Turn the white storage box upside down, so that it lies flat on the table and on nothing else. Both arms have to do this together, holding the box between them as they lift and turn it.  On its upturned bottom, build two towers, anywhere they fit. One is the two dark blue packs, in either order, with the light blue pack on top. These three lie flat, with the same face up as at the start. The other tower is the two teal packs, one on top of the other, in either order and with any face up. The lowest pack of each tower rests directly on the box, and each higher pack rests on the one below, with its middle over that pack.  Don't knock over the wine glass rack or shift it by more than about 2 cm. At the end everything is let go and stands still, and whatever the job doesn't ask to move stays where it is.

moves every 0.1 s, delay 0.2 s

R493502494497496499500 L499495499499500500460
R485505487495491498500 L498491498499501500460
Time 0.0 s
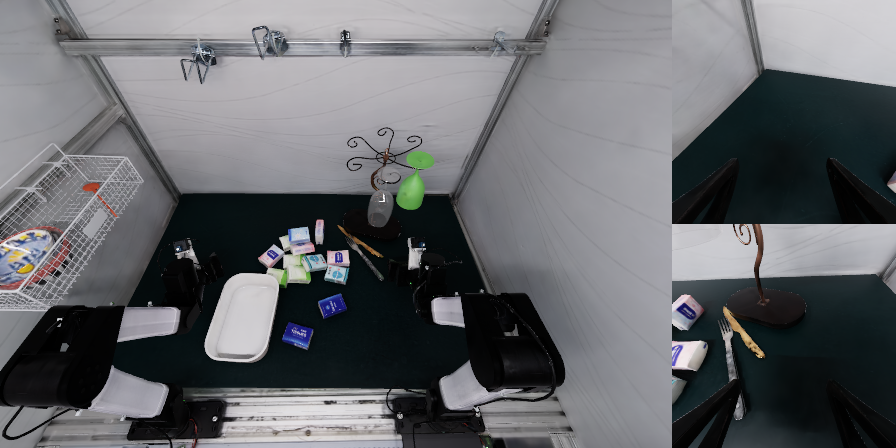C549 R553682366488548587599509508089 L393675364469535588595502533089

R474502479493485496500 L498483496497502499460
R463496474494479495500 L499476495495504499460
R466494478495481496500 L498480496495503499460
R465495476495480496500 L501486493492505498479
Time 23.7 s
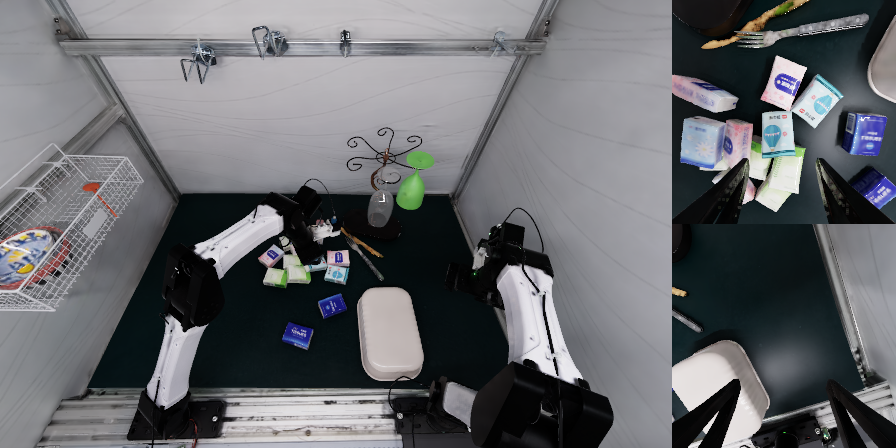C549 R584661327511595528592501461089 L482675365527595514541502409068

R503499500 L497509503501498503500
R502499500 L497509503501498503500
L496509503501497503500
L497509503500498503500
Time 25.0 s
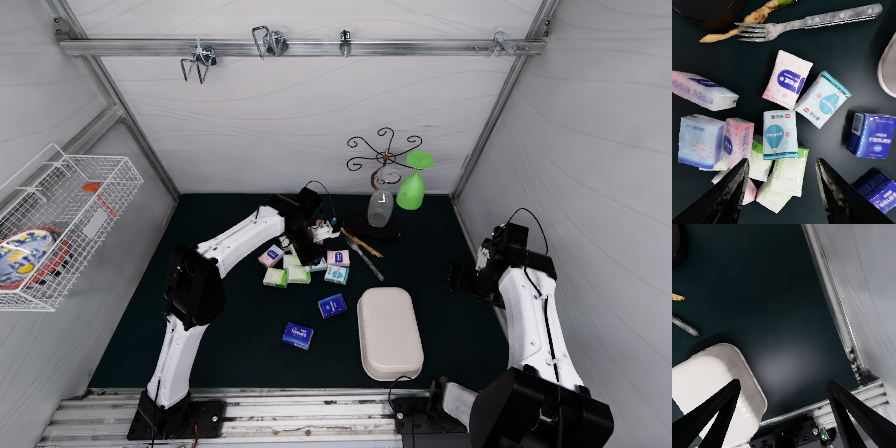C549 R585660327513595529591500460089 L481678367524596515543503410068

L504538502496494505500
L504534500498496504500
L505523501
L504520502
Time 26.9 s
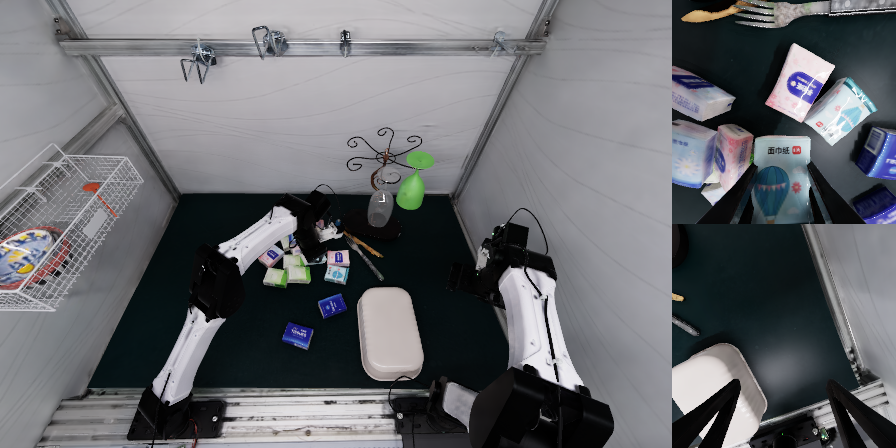C549 R585660327513595529591500460089 L484678370520597514548503412042

L533462464503508491500
L534466468504508490500
L535473470505508489500
L536479470505508488500
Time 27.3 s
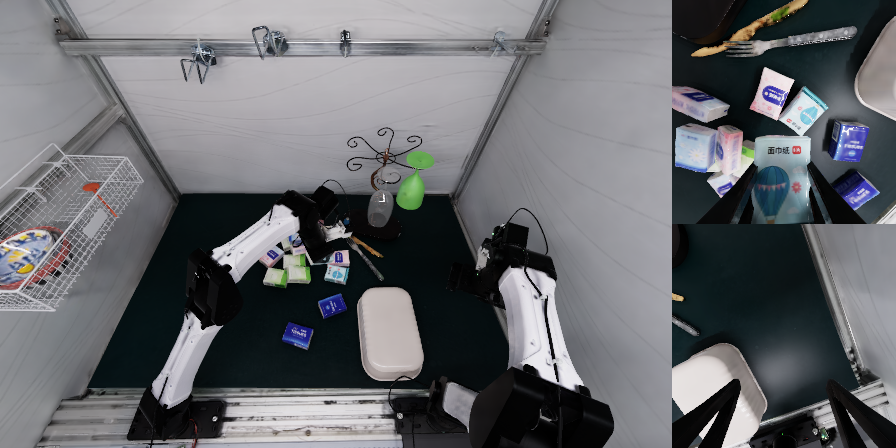C549 R585660327513595529591500460089 L492671360524596512540502408042

L535483468505508488500
L537481468505508487500
L537480467505508486500
L536480466505508486500
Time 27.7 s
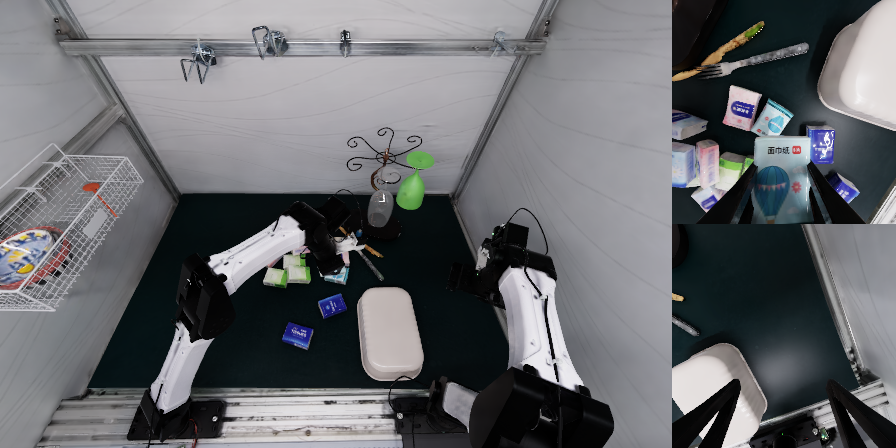C549 R585660327513595529591500460089 L500671349530595511531501405042

L527480476504505488500
L528480477503506488500
L530481474503506488500
L531483467503508488500
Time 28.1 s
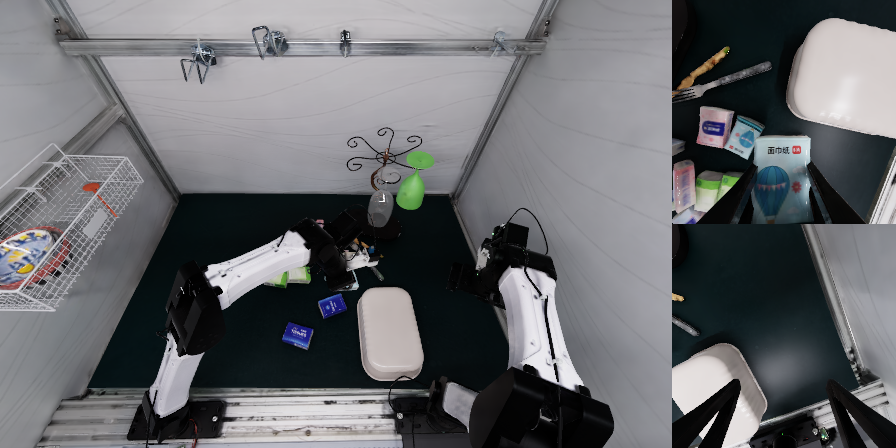C549 R585660327513595529591500460089 L509671339538592510523501403042

L526482473502506489500
L528480472502507488500
L529480472502507488500
L530481466502508488500
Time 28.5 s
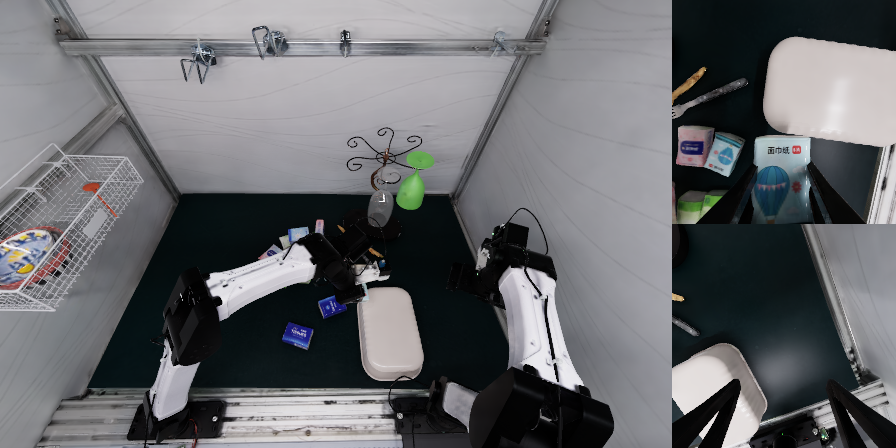C549 R585660327513595529591500460089 L516671329543590507515500401042

L525481473502507489500
L527481471501507488500
L528480471501507487500
L532480466501509487500
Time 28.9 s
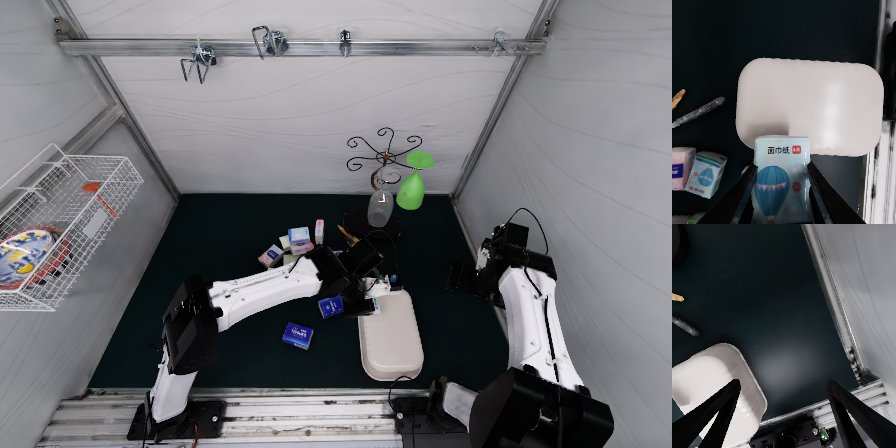C549 R585660327513595529591500460089 L522672320548588503506500400042

L526479473501507488500
L528481470501508488500
L527486470500508488500
L528487470500508488500
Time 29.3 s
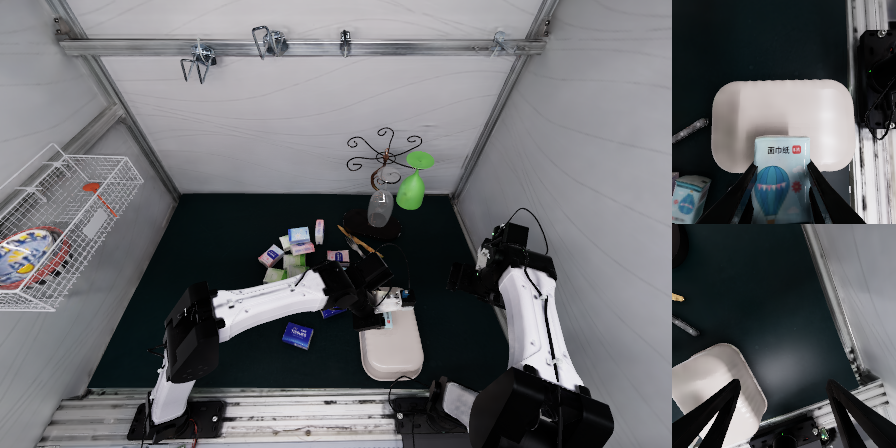C549 R585660327513595529591500460089 L529672311553585499498500400042

L524495473500507490500
L519502479500505491500
L513506487500503493500
L509507493499501495500
